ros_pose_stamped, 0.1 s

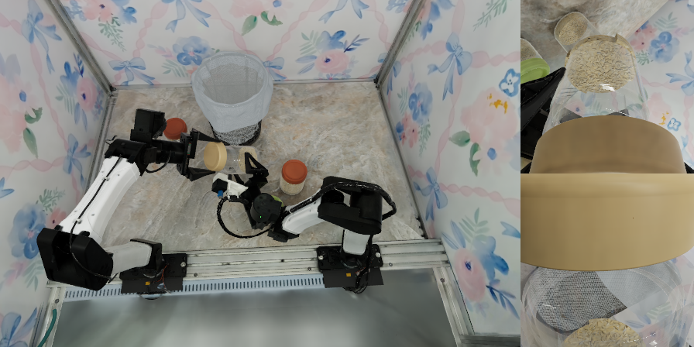R 244 25 194, 96 28 6, 12 -59 80, 83. L 244 98 245, 13 -88 -45, 73 -22 65, 86. Camera -181 -6 938, 47 -3 -88, -5 -100 1
right_pose: {position: {x: 0.2445, y: 0.0250, z: 0.1937}, orientation: {x: 0.563, y: 0.389, z: 0.693, w: 0.227}}
right_gripper: {position: 0.0826}
left_pose: {position: {x: 0.2436, y: 0.0983, z: 0.2455}, orientation: {x: 0.765, y: 0.373, z: -0.159, w: 0.500}}
left_gripper: {position: 0.0859}

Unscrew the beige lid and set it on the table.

right_pose: {position: {x: 0.2445, y: 0.0247, z: 0.1933}, orientation: {x: 0.564, y: 0.389, z: 0.692, w: 0.228}}
right_gripper: {position: 0.0701}
left_pose: {position: {x: 0.2487, y: 0.1051, z: 0.2521}, orientation: {x: 0.766, y: 0.367, z: -0.164, w: 0.502}}
left_gripper: {position: 0.0741}
